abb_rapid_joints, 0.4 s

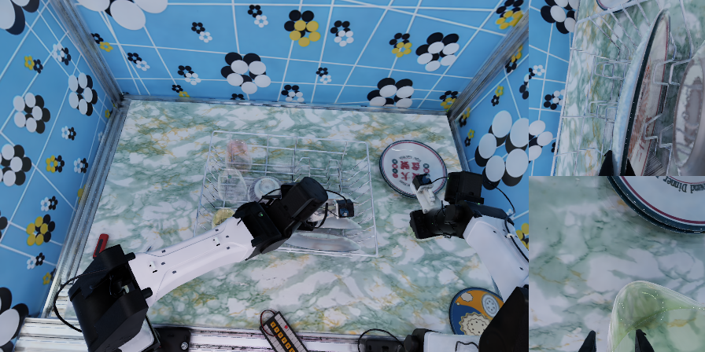R joints -11 86 52 -38 -4 -25, 312 -357 78, 31 0 -95, 23 -97 8, 27. L joints -54 99 74 -15 -17 44, 327 -59 185, 65 -41 -64, -74 -15 -66, 5. Camera 10 39 865, 47 1 -88, 5 -100 1
T_ROB_R: MoveAbsJ [-11.0,86.5,52.5,-38.0,-3.6,-25.0], vmax, fine, tool0;
T_ROB_R: g_MoveTo 27.0;
T_ROB_L: MoveAbsJ [-53.7,99.4,73.6,-15.2,-17.2,44.3], vmax, fine, tool0;
T_ROB_L: g_MoveTo 5.2;

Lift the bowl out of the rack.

T_ROB_R: MoveAbsJ [-11.0,86.8,51.7,-40.0,-3.5,-24.7], vmax, fine, tool0;
T_ROB_R: g_MoveTo 28.3;
T_ROB_L: MoveAbsJ [-53.3,95.9,86.9,-26.8,-17.3,43.4], vmax, fine, tool0;
T_ROB_L: g_MoveTo 0.0;
